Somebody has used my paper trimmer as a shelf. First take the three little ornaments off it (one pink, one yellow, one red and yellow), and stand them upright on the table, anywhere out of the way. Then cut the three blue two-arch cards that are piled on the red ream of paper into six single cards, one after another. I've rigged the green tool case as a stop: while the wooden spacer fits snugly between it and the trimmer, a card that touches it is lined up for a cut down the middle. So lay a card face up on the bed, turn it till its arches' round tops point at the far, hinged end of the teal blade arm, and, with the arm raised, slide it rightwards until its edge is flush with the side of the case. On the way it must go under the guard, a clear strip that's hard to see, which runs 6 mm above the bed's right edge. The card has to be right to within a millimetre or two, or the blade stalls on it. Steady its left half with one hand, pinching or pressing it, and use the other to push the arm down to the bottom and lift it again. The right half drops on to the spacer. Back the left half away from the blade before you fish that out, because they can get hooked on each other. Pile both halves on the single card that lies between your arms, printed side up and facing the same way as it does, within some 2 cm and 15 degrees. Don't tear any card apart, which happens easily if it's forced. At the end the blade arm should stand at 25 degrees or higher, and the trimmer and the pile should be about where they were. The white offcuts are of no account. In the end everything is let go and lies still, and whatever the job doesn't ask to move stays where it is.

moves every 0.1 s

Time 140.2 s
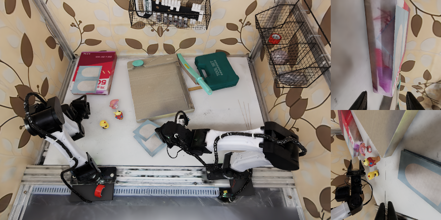C561 R484700336437558552540581458001 L388716388503530595500405530044

R503511499 L490489510509500501500
R503512500500501499499 L491492509508500500500
R503512500 L491493509507500500500
R504509500 L493491508506501501500
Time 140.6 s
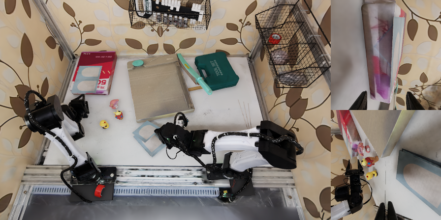C561 R483702335437558552540581458001 L385717390501526596499404526044

R505507500 L496490507505501501500
R505505500 L498491505504502501500
R506505499 L499493504504502501500
R506505499 L499493504504502501500
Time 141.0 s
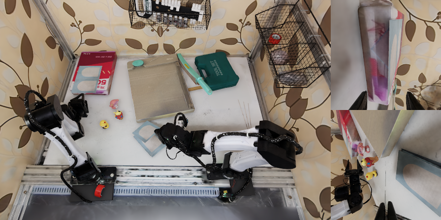C561 R484703335437558552540581458001 L385716390501525597499403525044

R506504500 L499493504503502501500
R503501500 L499495503
R502499500 L500497502
R501498500
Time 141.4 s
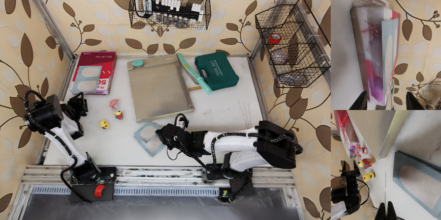C561 R485704335438559553540581457001 L385714391502523597500403523044

R501498500
R501498500
hold
hold
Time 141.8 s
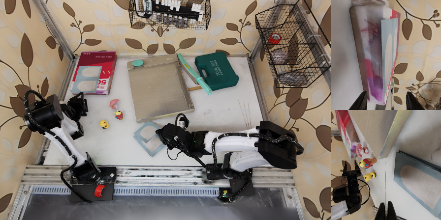C561 R485704335438558553540581458001 L385714391502523597500403523044

hold
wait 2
R499507499 L500501505
R498514498500499500499 L500502510
R496520497499498500499 L500504513
